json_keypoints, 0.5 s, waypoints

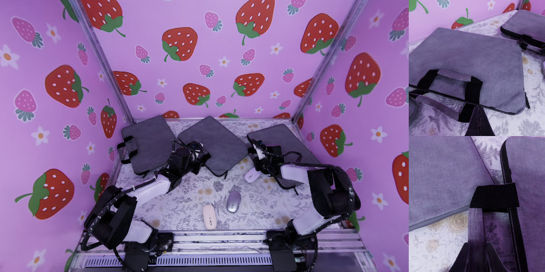R 385 -223 53, 65 22 -72, 32 -95 -1, 20. L 345 88 145, 71 -50 -49, -57 -82 1, 0. Camera -123 63 879, 64 0 -77, -1 -100 -1
{"right": {"points": [306.6, -249.7, 139.6, 378.5, -203.9, 52.8, 391.2, -241.6, 52.6]}, "left": {"points": [259.7, 148.2, 203.4, 339.3, 79.5, 144.8, 350.8, 95.9, 144.7]}}

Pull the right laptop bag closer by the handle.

{"right": {"points": [308.2, -248.8, 141.4, 377.1, -192.7, 55.1, 397.0, -251.2, 55.0]}, "left": {"points": [259.8, 148.2, 202.9, 339.2, 79.3, 144.1, 351.0, 96.1, 143.9]}}
